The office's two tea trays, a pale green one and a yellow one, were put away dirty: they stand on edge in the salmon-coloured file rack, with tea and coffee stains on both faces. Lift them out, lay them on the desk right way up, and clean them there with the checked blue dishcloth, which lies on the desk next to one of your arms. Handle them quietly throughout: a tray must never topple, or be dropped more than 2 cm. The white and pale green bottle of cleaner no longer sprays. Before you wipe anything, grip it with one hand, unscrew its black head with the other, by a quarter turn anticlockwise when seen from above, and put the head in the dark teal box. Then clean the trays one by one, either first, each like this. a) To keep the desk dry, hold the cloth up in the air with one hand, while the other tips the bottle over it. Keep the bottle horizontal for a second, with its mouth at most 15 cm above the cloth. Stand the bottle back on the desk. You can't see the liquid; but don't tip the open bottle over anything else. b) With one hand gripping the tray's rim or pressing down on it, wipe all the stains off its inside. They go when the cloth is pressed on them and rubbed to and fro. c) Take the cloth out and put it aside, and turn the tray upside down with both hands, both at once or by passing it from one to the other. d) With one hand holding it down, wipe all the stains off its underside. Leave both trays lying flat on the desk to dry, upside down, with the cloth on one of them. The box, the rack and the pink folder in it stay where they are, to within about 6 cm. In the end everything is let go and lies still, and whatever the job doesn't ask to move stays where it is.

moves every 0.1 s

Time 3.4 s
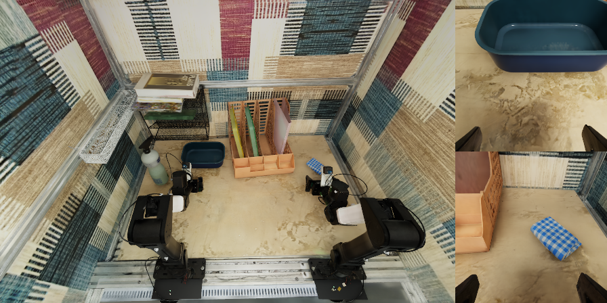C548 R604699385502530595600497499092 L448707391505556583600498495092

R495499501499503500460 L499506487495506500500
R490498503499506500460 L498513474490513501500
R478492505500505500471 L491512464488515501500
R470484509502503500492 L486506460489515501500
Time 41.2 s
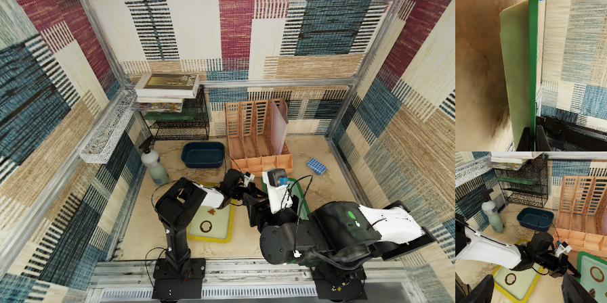C548 R516613317457532585590511541064 L539697357595532502532405502004

L505508491501506496497
L504508490501505497497
L503507489501505497497
L503504489500505498497
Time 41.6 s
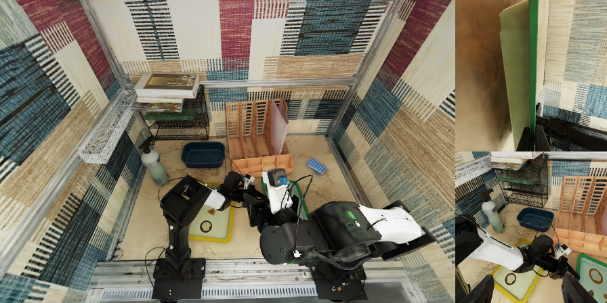C548 R516613317457532585590511541064 L539701357595532501532405502004

L503502490500505498497
L503501490500505498497
L503502490499505499497
L502504490499505500497
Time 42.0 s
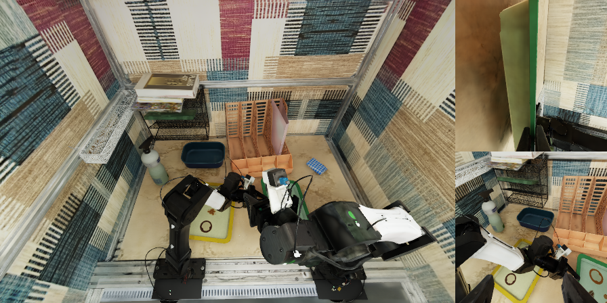C548 R516613317457532585590511541064 L540701357595531501531405501004

L502505490499504500497
L502507490499504501515
L503509490499504502515
L503511490499504502527
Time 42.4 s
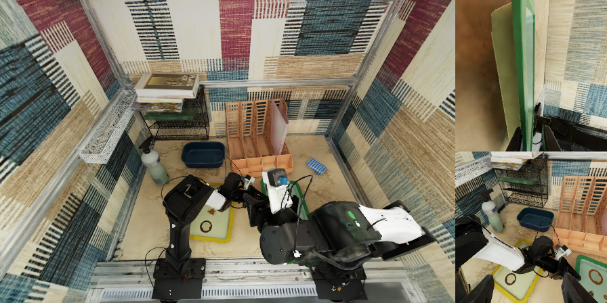C548 R516613317457532585590511541064 L540703356595531501531405502021

L503511490499504502516
L503512491500504502523
L503511492500504502515
L503509492501504502508
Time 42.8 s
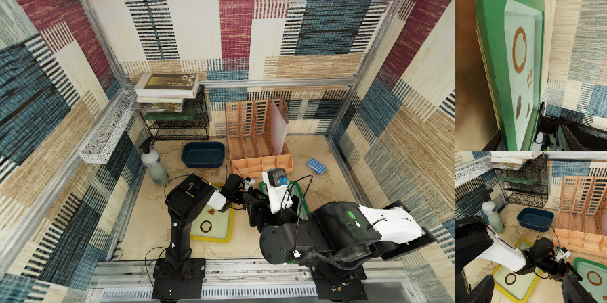C548 R516613317457532585590511541064 L540706356594533500533406503047

L503509493501504502513
L503509493501503502513
L502510493501503502507
L502508493501503502500
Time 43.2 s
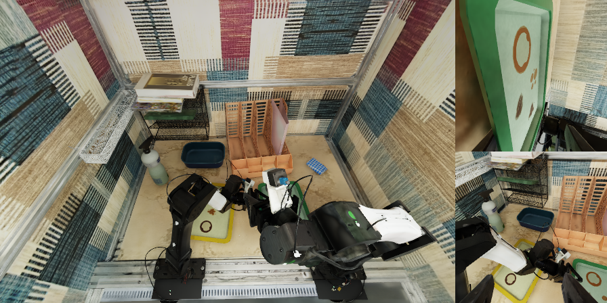C548 R516613317457532585590511541064 L539708356594534499534406503059

L503505494501503501506
L503503494501503501506
L503503493501503501500
L503502493501503501500
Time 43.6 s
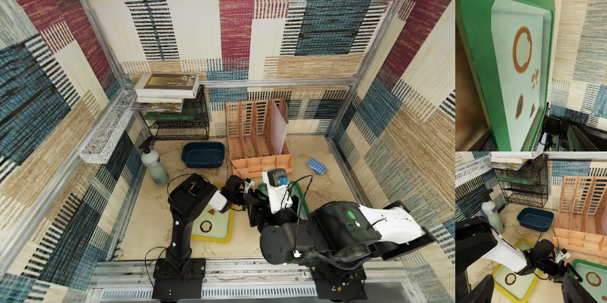C548 R516613317457532585590511541064 L539709356594535499535406503064

L503502493501503500500
L502502495
L501502496
L500501498
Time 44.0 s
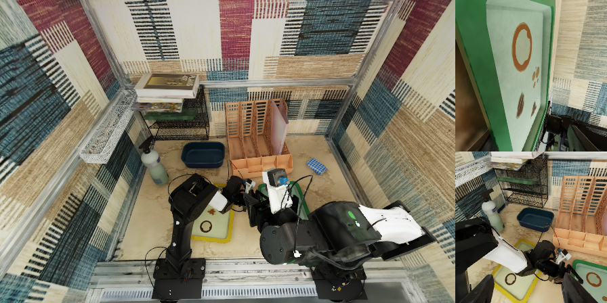C548 R516613317457532585590511541064 L540709355594535498535406501064

L500500498
hold
hold
hold
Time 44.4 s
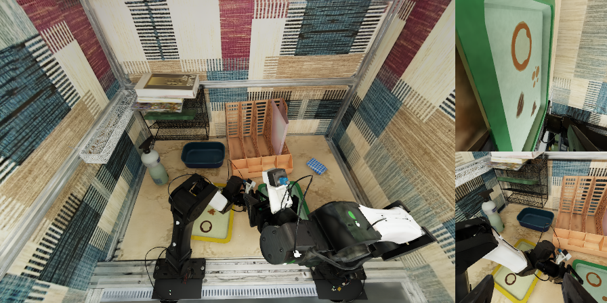C548 R516613317457532585590511541064 L540709354594535498535406500064

hold
hold
hold
hold
L494504498499501503500
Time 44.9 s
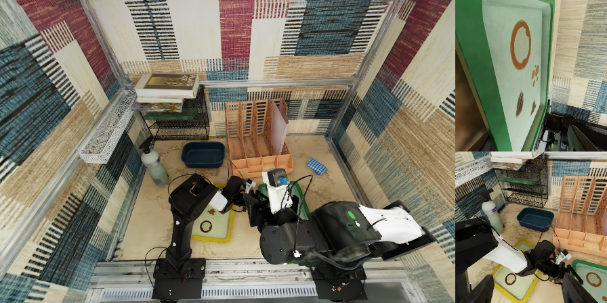C548 R516613317457532585590511541064 L540709354594535497535406500065

L488508495498502506500
L479509494497502509500
L473506494497501510500
L468491497497499510500
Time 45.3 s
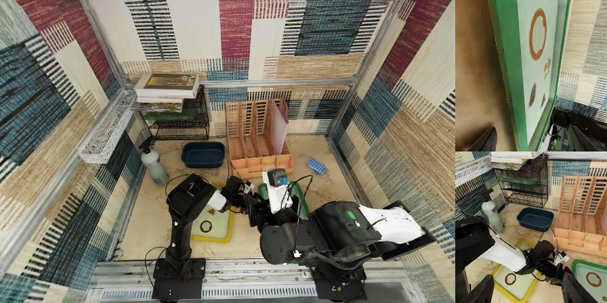C548 R516613317457532585590511541064 L536712352591541493542409502064

L465483497495498510500
L464473503500495511500
L463469511504492512500
L461472518508488514500
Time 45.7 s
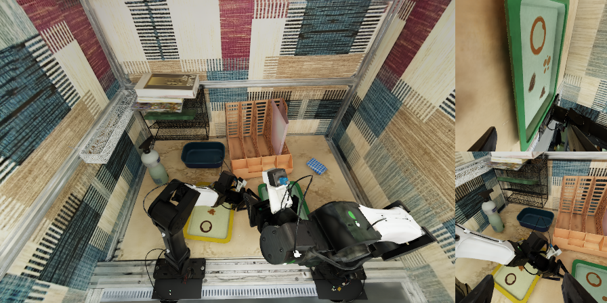C548 R516613317457532585590511541064 L526704353587549498549413503064

L460476525511485516500
L467486521509488513500
L466489522509487514500
L463488524509485515500
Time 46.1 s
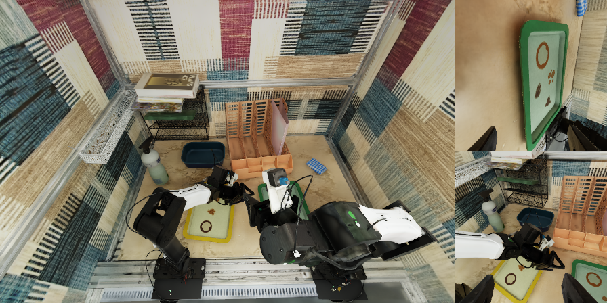C548 R516613317457532585590511541064 L517700359580559511559419502064

L468486522509487513500
L466480525511486513527
L463480527512485514527
L466484523510487512514
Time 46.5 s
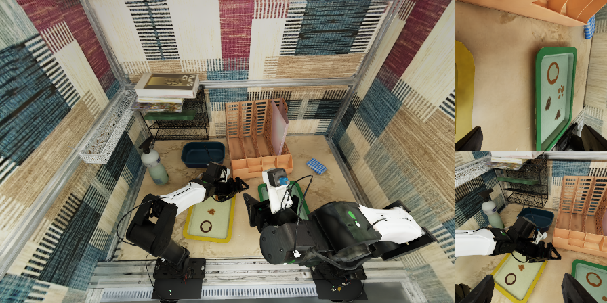C548 R516613317457532585590511541064 L509696365571566525567426503090

L463482525511486513500
L461480526513484514500
L467481522511486512500
L463479524513485513500
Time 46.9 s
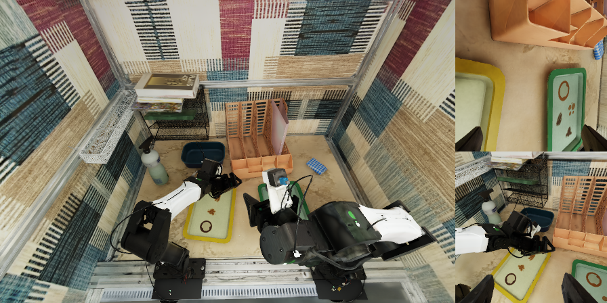C548 R516613317457532585590511541064 L501693370560570538575434505091

L459479527514483514500
L453482529516480516500
L450482528518479517500
L449485526518479518500
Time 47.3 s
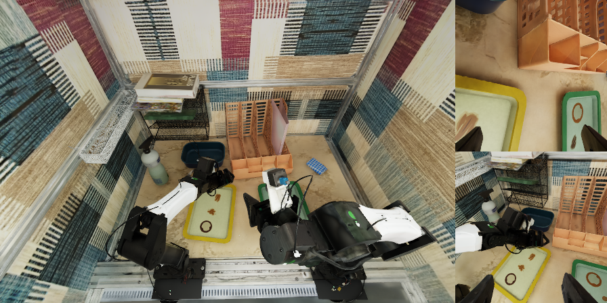C548 R516613317457532585590511541064 L491691377544572554582443509091

L448490524518478518500
L446496521517477518500
L446498519517477518500
L446495519518477518500
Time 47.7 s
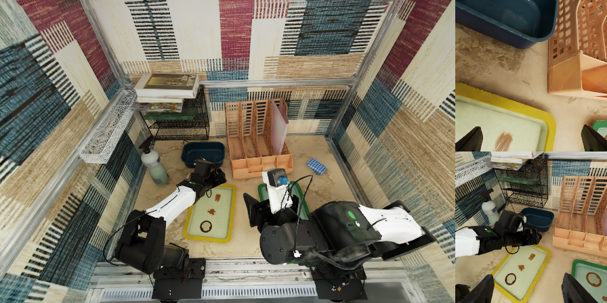C548 R516613317457532585590511541064 L478694381521571567588457518091

L446492520520477518500
L446489520520477518500
L446488519521477518500
L446488519520476518500
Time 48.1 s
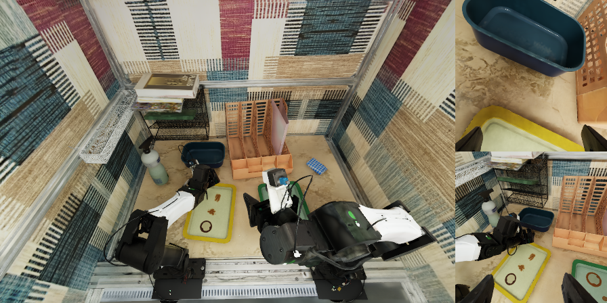C548 R516613317457532585590511541064 L466695385498562579591468527091

L446491517520476518500
L446493515518476518500
L446491512518476518500
L446488509517475518500
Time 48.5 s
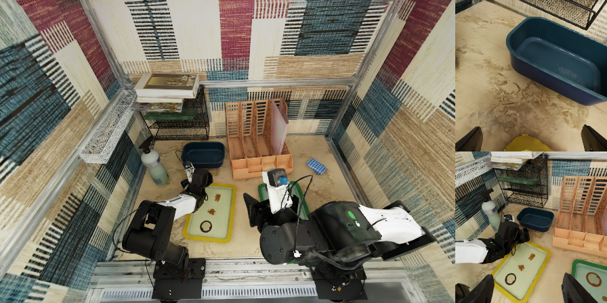C548 R516613317457532585590511541064 L454698389474550583590480540091

L447486505516475518500
L447482499514474518500
L448479495513474518500
L450471491512474518500
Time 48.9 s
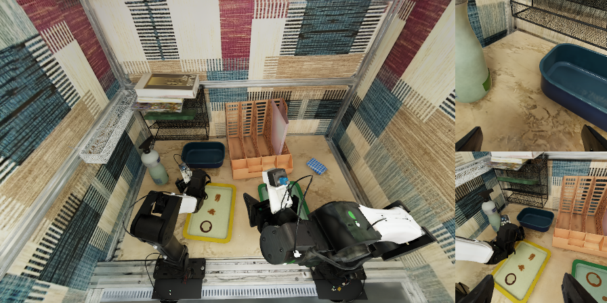C548 R516613317457532585590511541064 L442697390452535580583491554091

L452466489512473518500
L453462487512473518500
L454461485511473518500
L454460485511473518500
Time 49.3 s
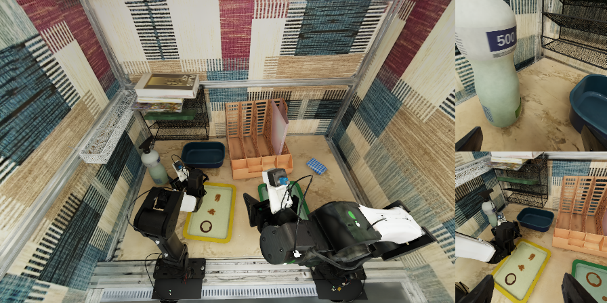C548 R516613317457532585590511541064 L431689389432518571572499569091

L455459484511473517500
L466468487509479512500
L478474490508485507500
L487480492507490503500
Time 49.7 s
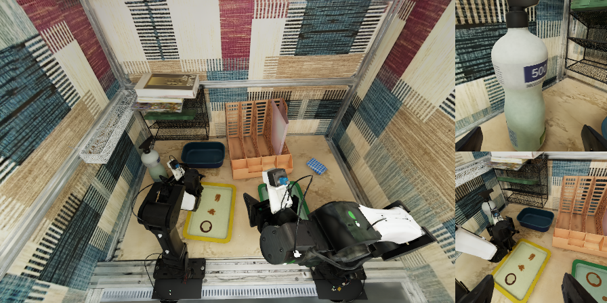C548 R516613317457532585590511541064 L423683387421506561561503579091

L490485494505493501500
L491491495504494501500
L492493495503495500500
L493494496503495500500
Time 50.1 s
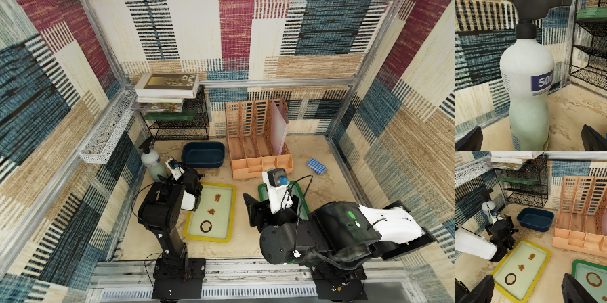C548 R516613317457532585590511541064 L422680386418503558558502582091

L496496498502497500500
L498497499
hold
hold
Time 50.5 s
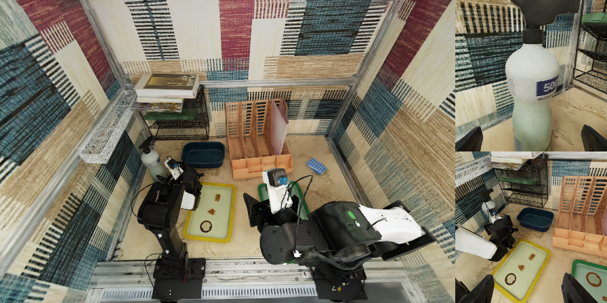C548 R516613317457532585590511541064 L421679385417502556556500583091

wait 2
L497497506504502501500
L494493512509504503500
L485503518507504504500
L480512521504503505500
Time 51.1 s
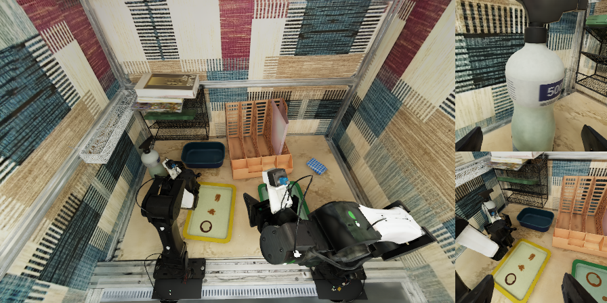C548 R516613317457532585590511541064 L416681388416498555555499584091

L484511518503503504500
L483510519502504503500
L481508521501504502500
L477505523501503501500
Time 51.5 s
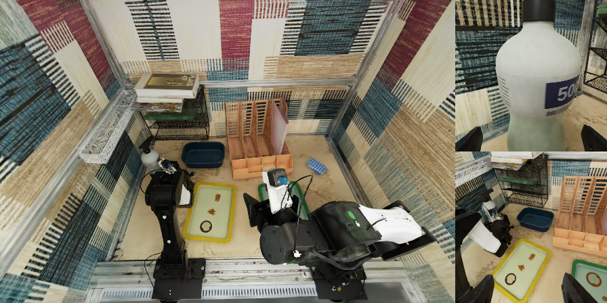C548 R516613317457532585590511541064 L408686392416496553553500585091

L477505522500503501500
L483503519499504501500
L487505517498504500500
L494506513497504500500
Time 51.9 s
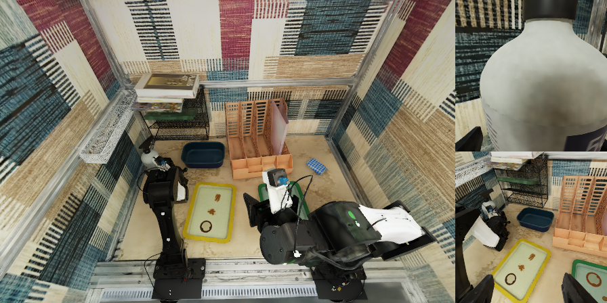C548 R516613317457532585590511541064 L401685397415494552553498585091

L500507509497504500500
L503508506497504499500
L503509505497503499500
L503508505497503499500
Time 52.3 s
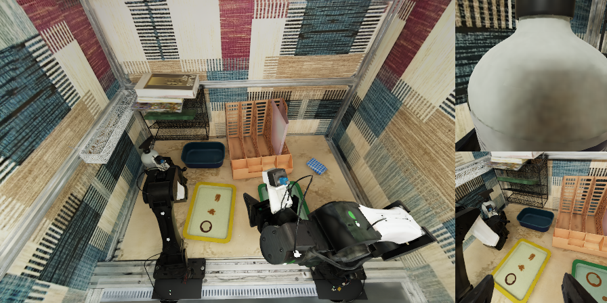C548 R516613317457532585590511541064 L400685398416494553554499584091

L503507504497503500500
L503506504498503500460
L502504502499502500460
L501503501499501500460
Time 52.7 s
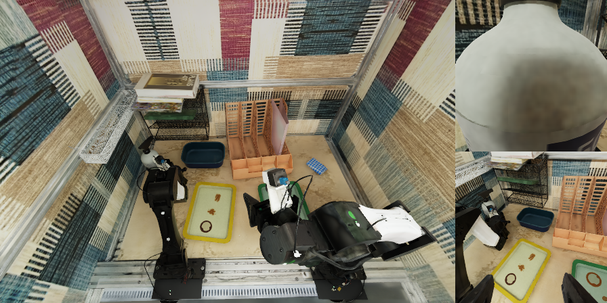C548 R516613317457532585590511541064 L401686399417495555555500583067

L501503501500501499460
L501502501500501499460
L501502501500500499460
L501501501499500499490
L501500501498500499490
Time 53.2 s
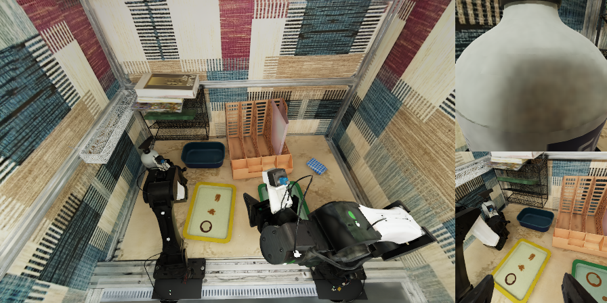C548 R516613317457532585590511541064 L401686399417495555555500583067

L501494501496500499490
L501488501495500499490
L505478501496504499490
L508467502498507500490
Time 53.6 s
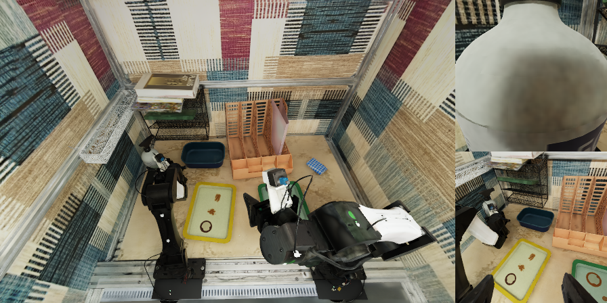C548 R516613317457532585590511541064 L401686400418499557556504582067

L516459501501514500490
L523456500504520500490
L529464497503524500490
L533472496502526500490
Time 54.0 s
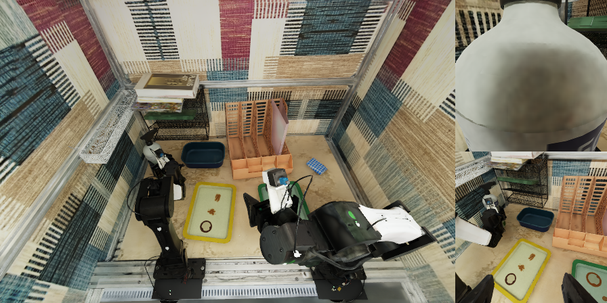C548 R516613317457532585590511541064 L408676401431500572572504569067

L534478495501527500490
L535479494501528500490
L535477492502528500490
L536475490503528500490
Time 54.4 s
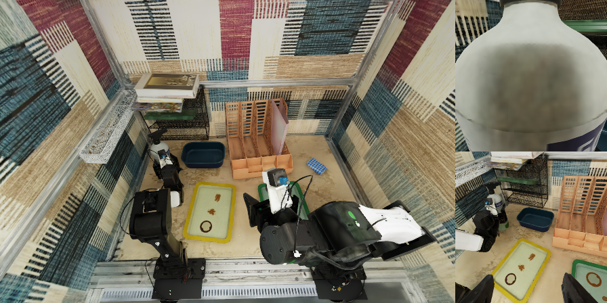C548 R516613317457532585590511541064 L418673399454504588589504546067

L540476487503527500490
L542477484504526500490
L545480481504524500490
L547483479504522500490
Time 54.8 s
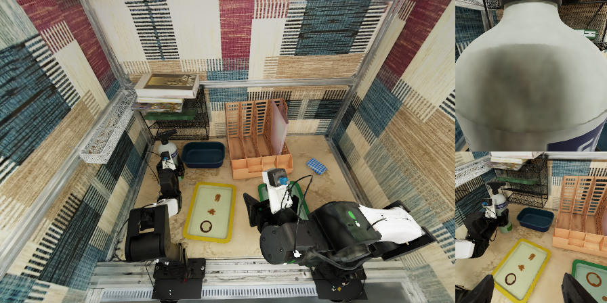C548 R516613317457532585590511541064 L429670395477505597597502523067

L540484482504518500490
L541485482504517500490
L541486480505516499490
L543488478505516499490
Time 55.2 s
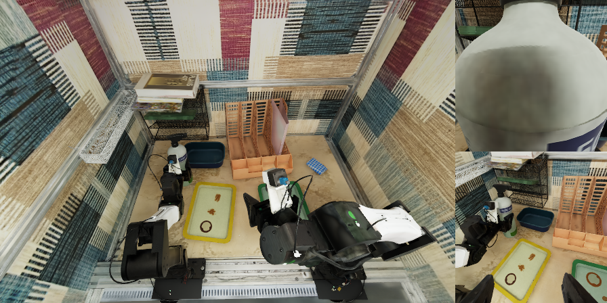C548 R516613317457532585590511541064 L442670390496507600600500504066

L544487477505516499490
L543486478505515499490
L543486477506515499490
L543487477506515499490
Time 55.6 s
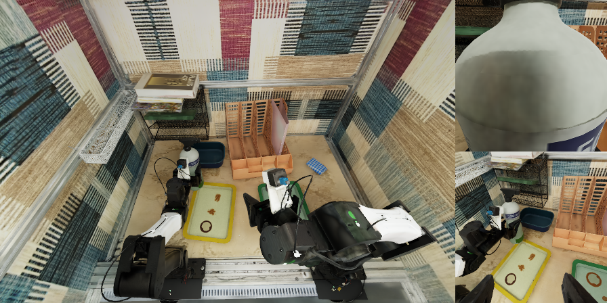C548 R516613317457532585590511541064 L457670385514507599599499486066

L542487477506515499490
L542486477506515499490
L527485483507510499490
L527485483507510498490
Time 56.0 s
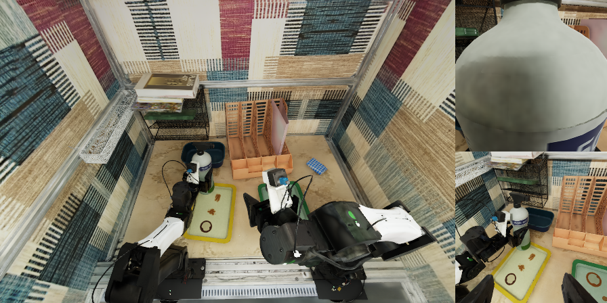C548 R516613317457532585590511541064 L469670379529506595596498471066

L530485482507511498490
L539483478507514497490
L528482482508510498490
L526482482508510497490
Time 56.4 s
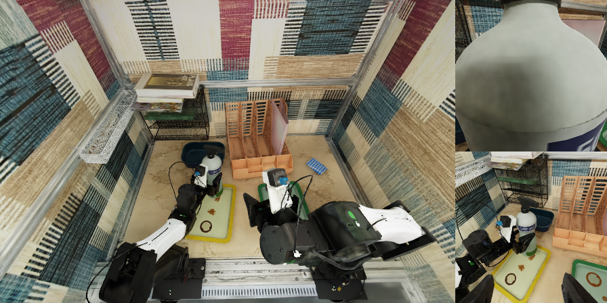C548 R516613317457532585590511541064 L480670375542506590591497458066

L528483481508512497490
L532482479508514497490
L535481476509518496490
L536480475509520495490
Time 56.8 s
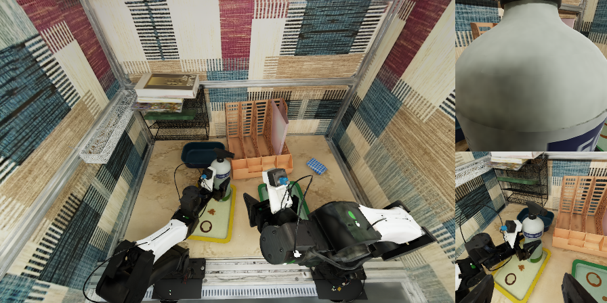C548 R516613317457532585590511541064 L491670369557506582582496443066

L527481480509516495490
L526481479509518496490
L524481477510521495490
R499501501 L522482476511525495490
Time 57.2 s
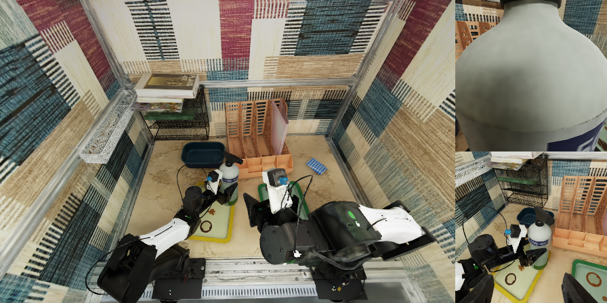C548 R516613317457532585590511541064 L500671364572505569569494428066

R498501502 L517484476511527495490
R489508511503503501490 L509484479511527496490
R481515521505505501490 L503484482512527496490
R483513520505505501494 L502481484512521496490
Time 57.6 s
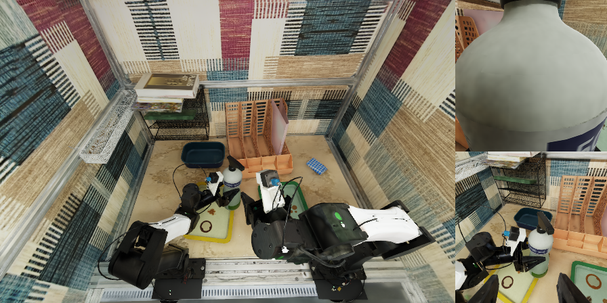C548 R514616319460531586591508540056 L502674361585504552552491415066

R484511522505506502500 L503479486513519496490
R486510523506506503500 L504475487514518495490
R486517527506508500500 L502477491514517496490
R490512523505507500500 L501478493513513496490
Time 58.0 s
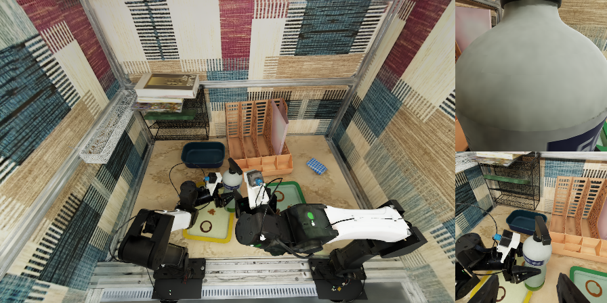C548 R509624328467529590594504533055 L503675358594502534534490407066

R491505519505506502500 L501478493513511497490
R490508515505505500500 L500479494512510497490
R490514515505505498500 L500482496511508497490
R491513514504505498500 L499484497510507497490
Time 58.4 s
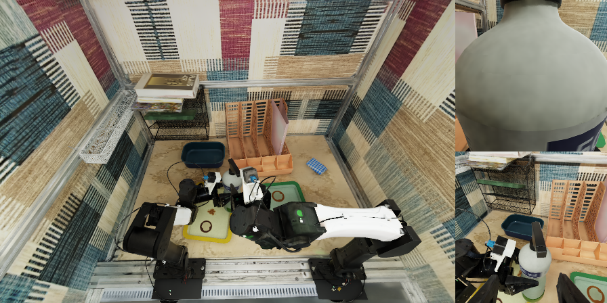C548 R507627332471525592596503529055 L503674356597499524524491403066

R492511512504504499500 L500485497510505498490
R493508510503504499500 L499484499511504498490
R494508509503504499500 L499483500511503498490
R494508509503503499500 L499486501510502498490
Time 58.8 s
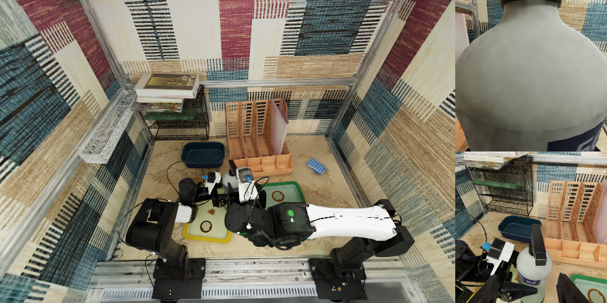C548 R505629335474524593596502527055 L503674355598498518518492402066

R495508509503503499500 L499487501509502498490
R495509509503503498500 L499487501509502498490
R497505506502503499500 L499486502509501498490
R497505504502502499500 L499485502509500498490
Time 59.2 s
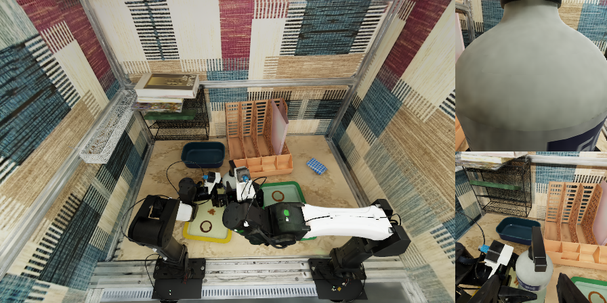C548 R504631337475523594597501525055 L503674355599498514514492401066

R498505503 L499486502509499498490
R499504502 L499487503508498498490
R499504502 L499489503507498499490
R500503502 L499492503505498499490
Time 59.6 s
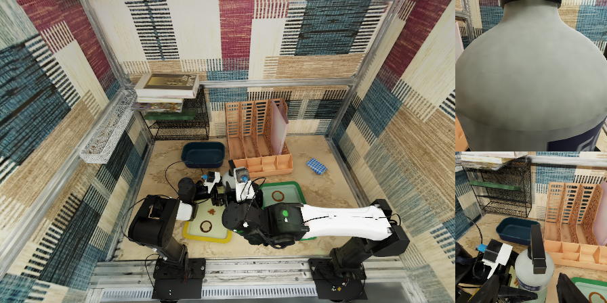C548 R504631337475522594597501525055 L503672355599496514514497401066

R500503502 L499494501503499500490
R499503502 L499496500
R499503501 L500497500
hold
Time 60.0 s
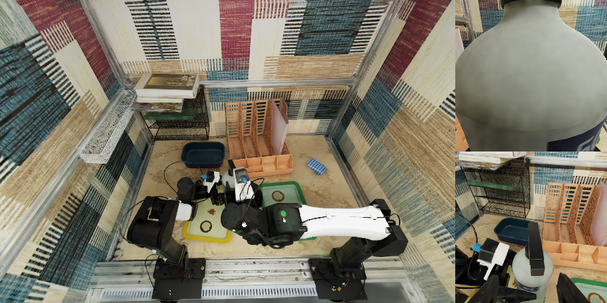C548 R504632337476521595597500524055 L503670355599495514514500401066

hold
L500502501
hold
hold
